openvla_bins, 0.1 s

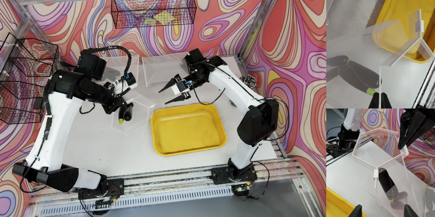R 7 -47 695, -87 48 10, -48 -88 -3, 48. L -150 -18 667, 44 22 87, 52 72 -45, 1. Camera 865, -3 -50 -86

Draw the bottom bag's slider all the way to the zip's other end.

128 128 128 128 128 128 140 128 128 128 128 128 128 0
